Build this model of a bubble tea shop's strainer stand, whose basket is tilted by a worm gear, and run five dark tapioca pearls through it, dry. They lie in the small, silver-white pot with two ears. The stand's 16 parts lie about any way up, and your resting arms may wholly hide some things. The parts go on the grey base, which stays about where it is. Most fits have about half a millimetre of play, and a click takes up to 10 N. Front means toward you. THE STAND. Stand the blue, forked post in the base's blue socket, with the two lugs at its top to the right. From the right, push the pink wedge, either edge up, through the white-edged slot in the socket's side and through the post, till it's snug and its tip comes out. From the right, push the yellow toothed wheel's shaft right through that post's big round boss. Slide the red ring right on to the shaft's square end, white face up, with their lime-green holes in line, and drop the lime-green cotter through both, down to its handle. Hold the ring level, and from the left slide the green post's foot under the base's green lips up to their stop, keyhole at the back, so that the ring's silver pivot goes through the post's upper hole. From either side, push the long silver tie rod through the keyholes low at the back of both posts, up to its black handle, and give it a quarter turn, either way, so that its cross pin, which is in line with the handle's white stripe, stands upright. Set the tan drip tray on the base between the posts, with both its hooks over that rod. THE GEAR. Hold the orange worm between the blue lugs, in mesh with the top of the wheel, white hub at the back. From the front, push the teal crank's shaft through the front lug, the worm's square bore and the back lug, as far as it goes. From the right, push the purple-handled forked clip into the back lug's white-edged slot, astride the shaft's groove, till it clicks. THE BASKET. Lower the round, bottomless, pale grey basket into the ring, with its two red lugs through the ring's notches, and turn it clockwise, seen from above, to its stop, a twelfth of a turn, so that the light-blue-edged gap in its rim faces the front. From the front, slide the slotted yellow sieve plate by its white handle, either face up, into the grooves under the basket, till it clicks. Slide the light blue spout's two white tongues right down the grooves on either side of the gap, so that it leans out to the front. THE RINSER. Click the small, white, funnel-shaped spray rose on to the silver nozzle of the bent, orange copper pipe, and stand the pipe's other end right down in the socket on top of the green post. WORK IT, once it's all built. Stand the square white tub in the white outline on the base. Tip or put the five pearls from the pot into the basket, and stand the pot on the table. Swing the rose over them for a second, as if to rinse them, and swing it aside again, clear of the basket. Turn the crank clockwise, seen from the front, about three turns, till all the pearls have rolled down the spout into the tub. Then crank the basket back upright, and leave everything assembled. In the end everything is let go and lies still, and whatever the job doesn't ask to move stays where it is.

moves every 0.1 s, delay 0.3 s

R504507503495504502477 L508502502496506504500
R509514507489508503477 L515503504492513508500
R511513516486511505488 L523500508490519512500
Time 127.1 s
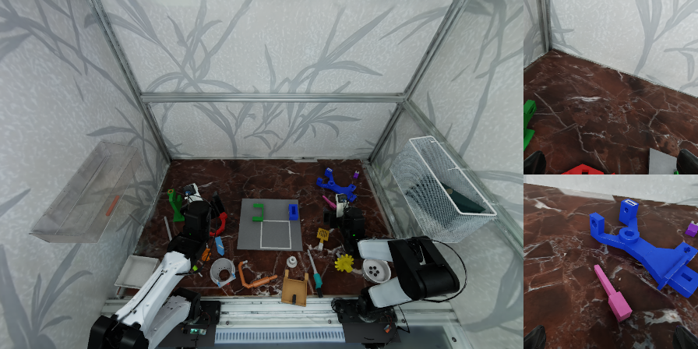C550 R585704372501545590599489504093 L448667362484533593594476524093

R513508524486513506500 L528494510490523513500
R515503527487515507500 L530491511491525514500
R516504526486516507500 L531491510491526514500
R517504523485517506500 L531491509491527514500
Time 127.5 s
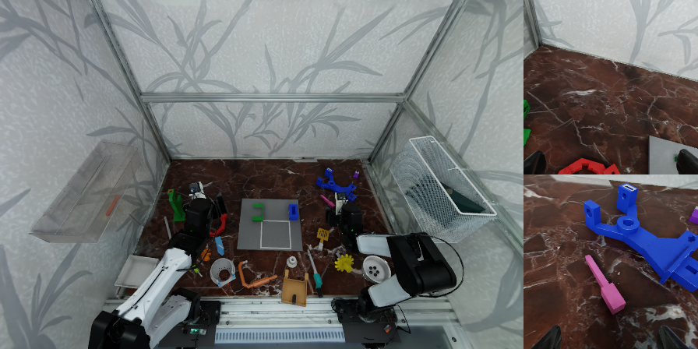C550 R586707375504552585600491501071 L452669363492540591598484516093

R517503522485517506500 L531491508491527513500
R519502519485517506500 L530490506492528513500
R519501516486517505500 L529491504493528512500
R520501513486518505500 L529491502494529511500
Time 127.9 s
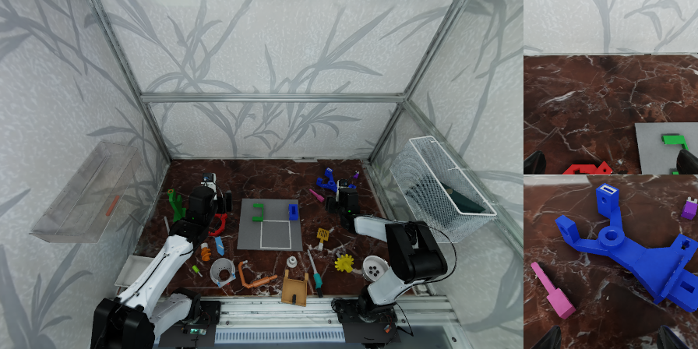C550 R589705386511561578599497488071 L461666367508548588600497492093

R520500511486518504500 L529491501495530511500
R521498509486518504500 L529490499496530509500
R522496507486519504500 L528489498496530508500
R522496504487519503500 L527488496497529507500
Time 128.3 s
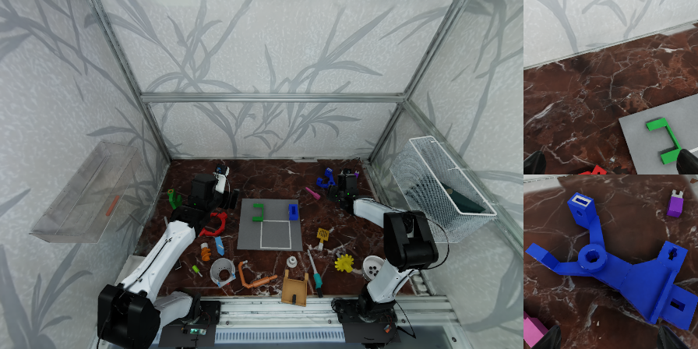C550 R593703394519570569597500474071 L470662370525555580594507466093

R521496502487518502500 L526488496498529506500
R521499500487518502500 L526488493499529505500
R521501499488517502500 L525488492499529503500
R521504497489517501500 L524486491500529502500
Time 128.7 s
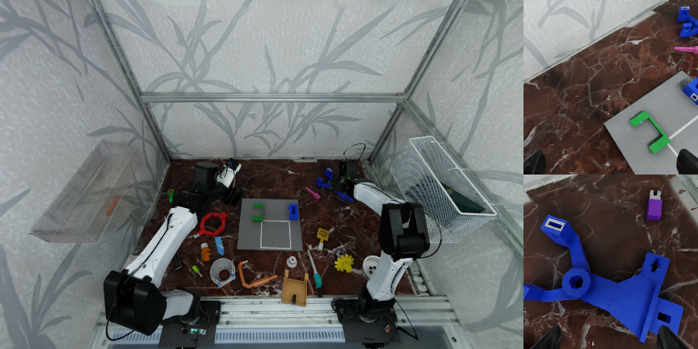C550 R598699400525576560592501461071 L477659371539560570583512445093

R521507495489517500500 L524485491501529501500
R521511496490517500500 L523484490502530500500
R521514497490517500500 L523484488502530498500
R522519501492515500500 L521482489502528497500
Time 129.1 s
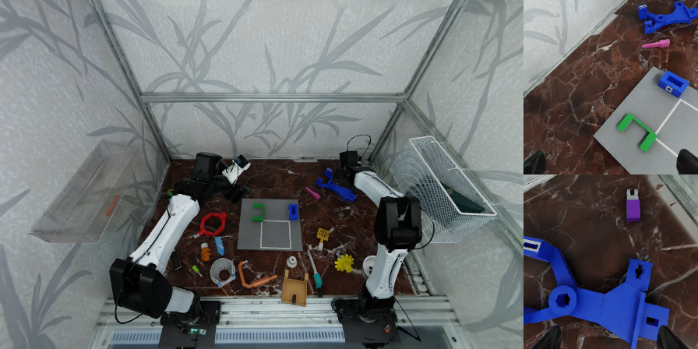C550 R603698403531582548585500447071 L485654371554562556562515423093

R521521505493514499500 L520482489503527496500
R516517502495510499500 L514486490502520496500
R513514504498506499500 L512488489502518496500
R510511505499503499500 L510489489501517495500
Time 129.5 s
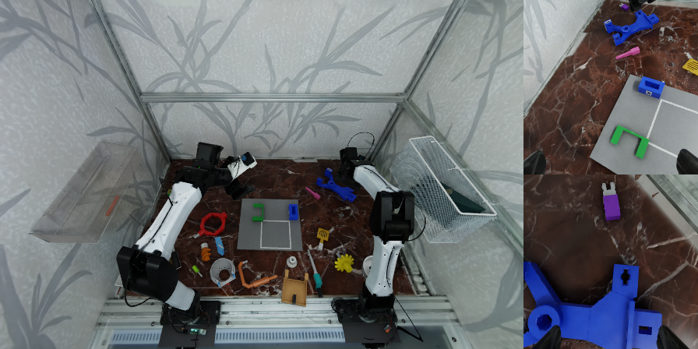C550 R607701405535585539578497437071 L491650371566561544543518411093

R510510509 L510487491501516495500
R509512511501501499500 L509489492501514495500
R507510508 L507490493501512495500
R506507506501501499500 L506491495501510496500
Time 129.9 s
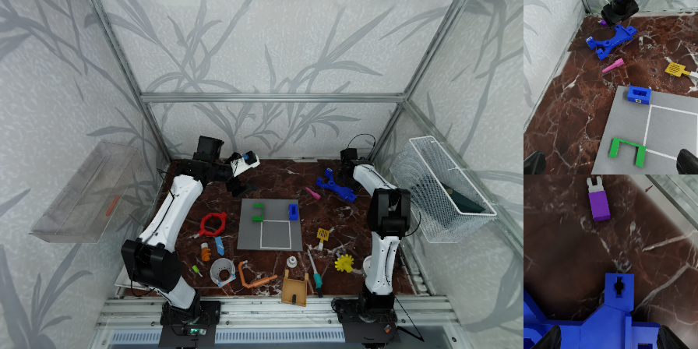C550 R611706406537587534574495432071 L495645369575557533525521406093

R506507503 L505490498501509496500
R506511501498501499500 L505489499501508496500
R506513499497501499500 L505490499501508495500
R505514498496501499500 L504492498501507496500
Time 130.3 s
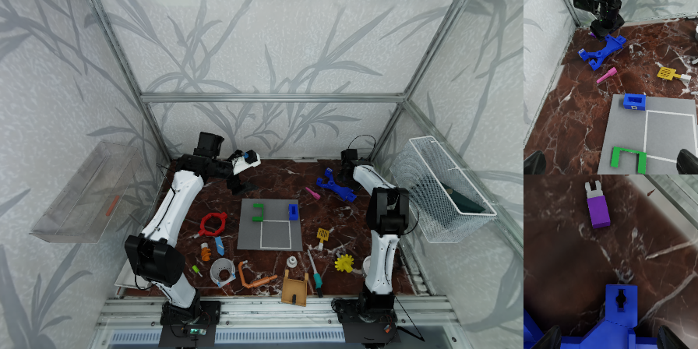C550 R612708408537586535573496432071 L497642369579555527517523404093

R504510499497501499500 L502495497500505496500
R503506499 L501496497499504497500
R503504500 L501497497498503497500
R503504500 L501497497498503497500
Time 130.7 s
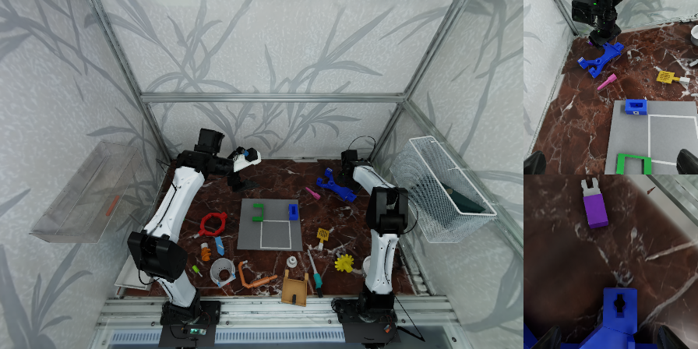C550 R613710408537586534572496431071 L498640369581553524512526404093

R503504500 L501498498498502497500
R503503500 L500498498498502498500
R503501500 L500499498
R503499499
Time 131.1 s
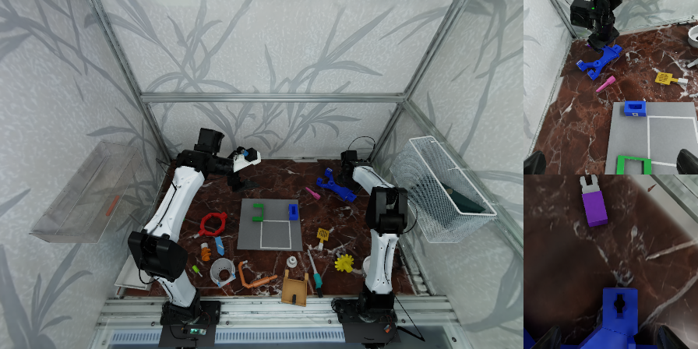C550 R613711408537587533572495431071 L499640369582552523511526404093

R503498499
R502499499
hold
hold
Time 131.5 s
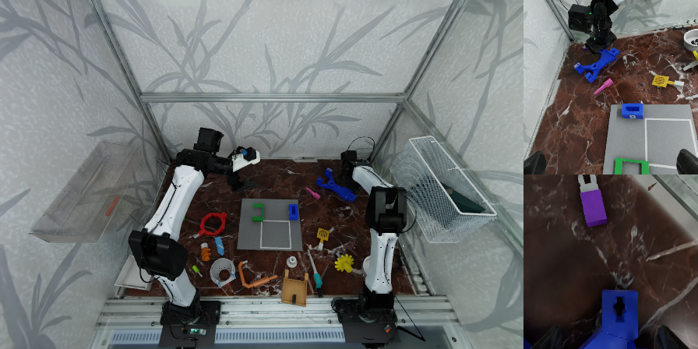C550 R614712409537587532572495431071 L499639368584551521510524403093

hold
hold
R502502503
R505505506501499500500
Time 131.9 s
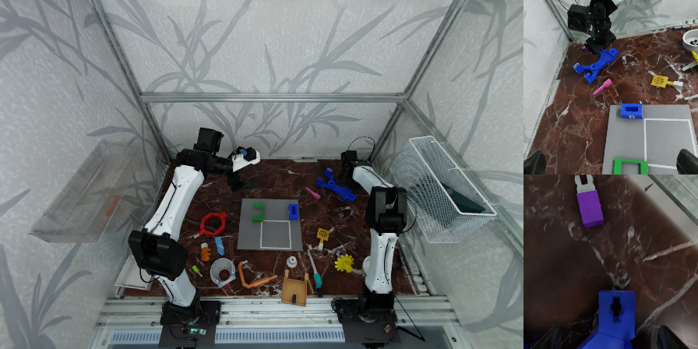C550 R614712408538587532572494431071 L499639368584551521510524403093

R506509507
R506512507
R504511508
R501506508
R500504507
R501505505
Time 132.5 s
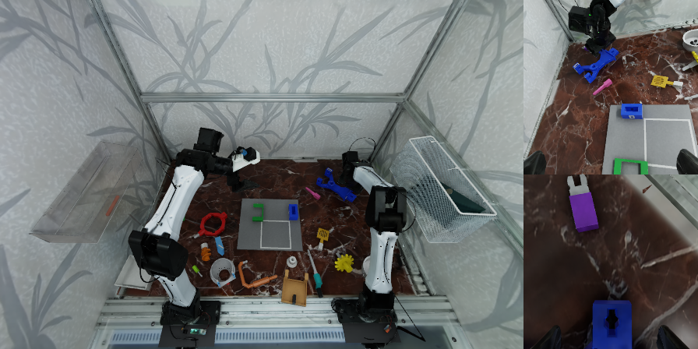C550 R616714409539587531572493430071 L499639368584551521510524403093

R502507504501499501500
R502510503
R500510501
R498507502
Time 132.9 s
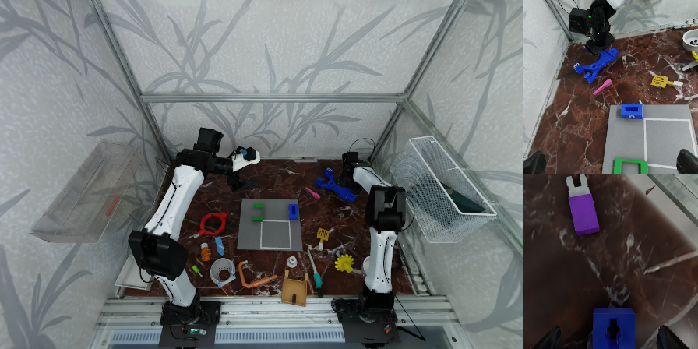C550 R617715410539587531572493431071 L499639368584551521510524403093

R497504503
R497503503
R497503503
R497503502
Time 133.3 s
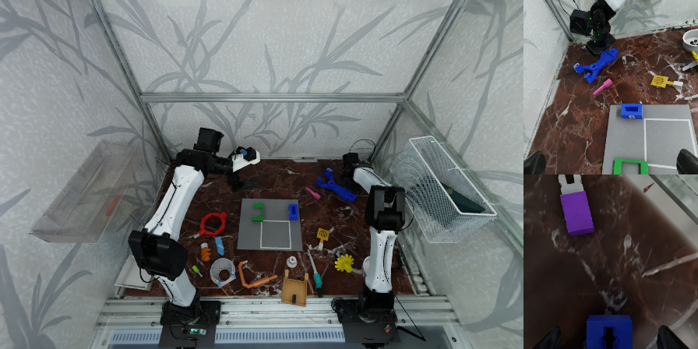C550 R618717410539587531571492430071 L499639368584551521510524403093

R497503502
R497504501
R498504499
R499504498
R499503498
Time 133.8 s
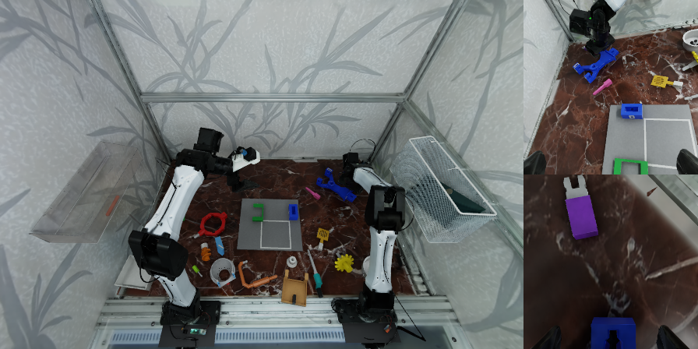C550 R618717411539586532572494431071 L499639368584551521510524403093

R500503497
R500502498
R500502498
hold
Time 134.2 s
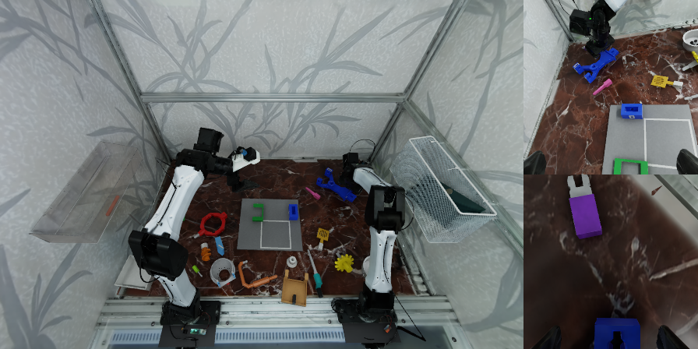C550 R617718411538587533572494431071 L499639368584551521510524403093

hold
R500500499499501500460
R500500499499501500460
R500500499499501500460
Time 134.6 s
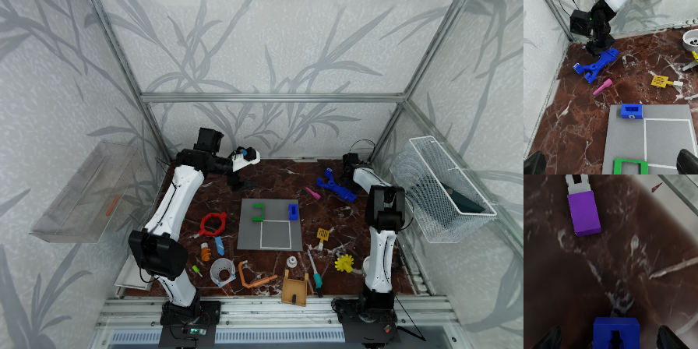C550 R617718411538587532572494431071 L499639368584551521510524403093

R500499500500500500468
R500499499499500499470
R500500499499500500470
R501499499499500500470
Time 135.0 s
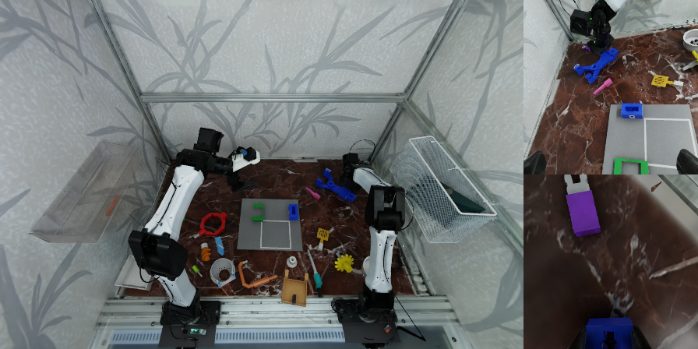C550 R617718411538587532572494431030 L499639368584551521510524403093

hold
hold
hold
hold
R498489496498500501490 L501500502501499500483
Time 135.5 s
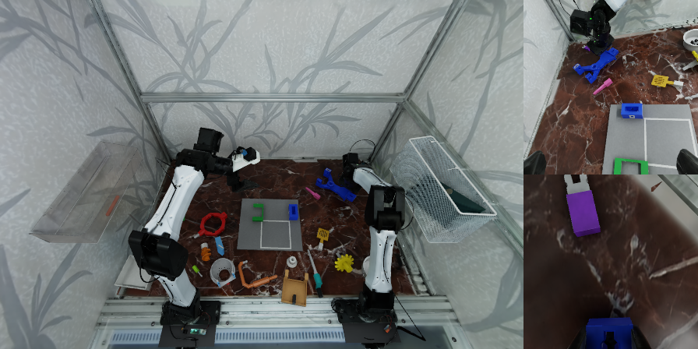C550 R617718411538587532572494431030 L499639368584551521510524403093

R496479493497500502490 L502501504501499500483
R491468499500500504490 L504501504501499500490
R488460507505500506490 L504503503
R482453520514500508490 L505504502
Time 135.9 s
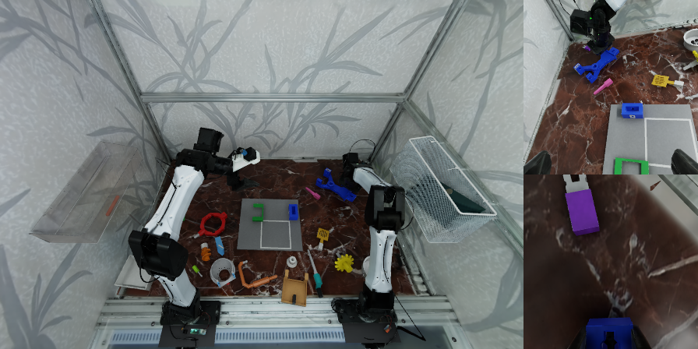C550 R617718410538588530572493431030 L499639369583551522510525404081

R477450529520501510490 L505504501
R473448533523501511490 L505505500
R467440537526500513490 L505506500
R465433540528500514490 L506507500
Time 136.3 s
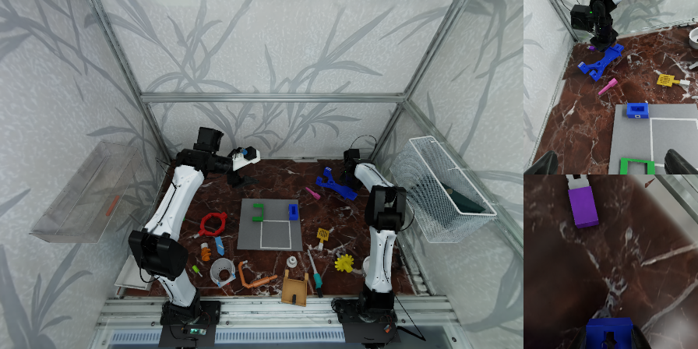C550 R616713409535590527572492431030 L498639370583550523511527404076

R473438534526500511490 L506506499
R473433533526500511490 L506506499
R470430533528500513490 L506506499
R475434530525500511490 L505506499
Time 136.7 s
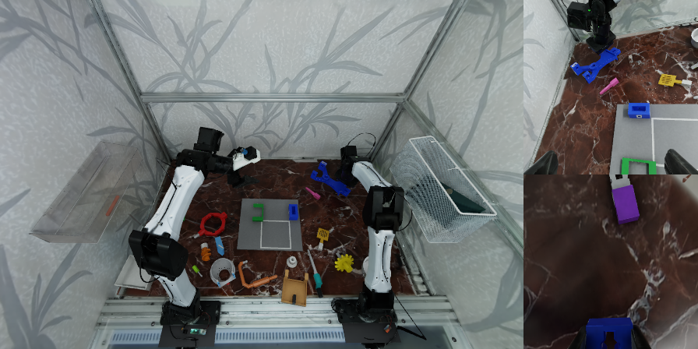C550 R607710414525590535573506432030 L499639370583550524511527404076

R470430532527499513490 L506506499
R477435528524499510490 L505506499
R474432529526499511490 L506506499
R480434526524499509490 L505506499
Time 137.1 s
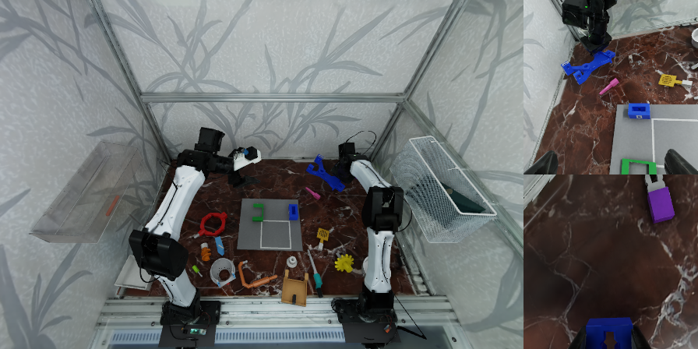C550 R601705418518589543572518433030 L499639371583550524511527404076

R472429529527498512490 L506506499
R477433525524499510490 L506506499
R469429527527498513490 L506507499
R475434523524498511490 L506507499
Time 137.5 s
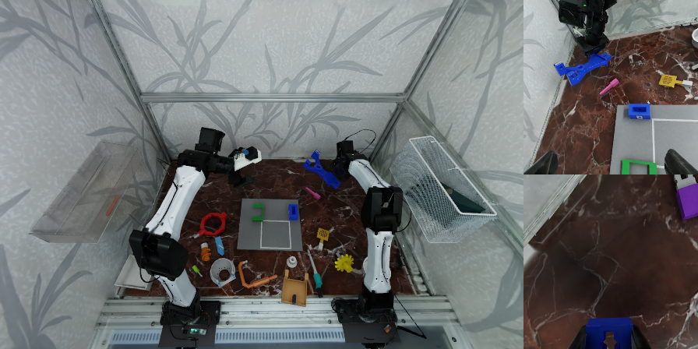C550 R596702421512586549571527435030 L499639371583550524511528405076

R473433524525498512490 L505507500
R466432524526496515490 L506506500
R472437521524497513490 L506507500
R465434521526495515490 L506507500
